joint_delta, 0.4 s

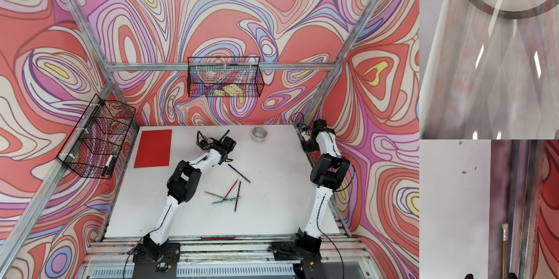R joints -22 144 130 -59 7 -26, 509 -526 42, 22 -22 -95, 4 -97 23, 25. L joints -37 138 110 -36 -32 -83, 501 46 36, 61 21 -76, 69 -62 38, 92. Camera -84 69 904, 62 0 -78, -1 -100 -1

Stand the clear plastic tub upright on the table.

R500500500500500500501 L515477453561536572500
